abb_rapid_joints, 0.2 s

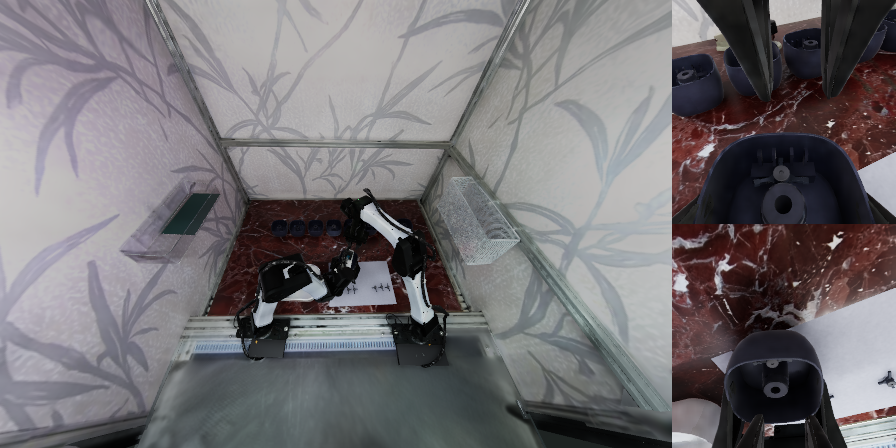R joints 34 128 121 -87 -7 55, 327 -51 132, -12 6 -99, -35 -94 -1, 22. L joints -63 113 40 45 -43 -15, 290 -28 68, 90 -28 -34, -32 -94 -7, 84. Camera -140 32 867, 63 0 -78, 3 -100 2
T_ROB_R: MoveAbsJ [34.1,127.8,120.7,-87.5,-6.7,54.6], vmax, fine, tool0;
T_ROB_R: g_MoveTo 22.4;
T_ROB_L: MoveAbsJ [-63.2,112.7,39.9,45.2,-43.3,-14.6], vmax, fine, tool0;
T_ROB_L: g_MoveTo 84.4;

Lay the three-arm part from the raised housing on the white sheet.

T_ROB_R: MoveAbsJ [34.4,128.8,120.6,-87.5,-7.1,54.9], vmax, fine, tool0;
T_ROB_R: g_MoveTo 22.1;
T_ROB_L: MoveAbsJ [-63.7,110.7,39.7,47.5,-42.2,-14.4], vmax, fine, tool0;
T_ROB_L: g_MoveTo 77.5;
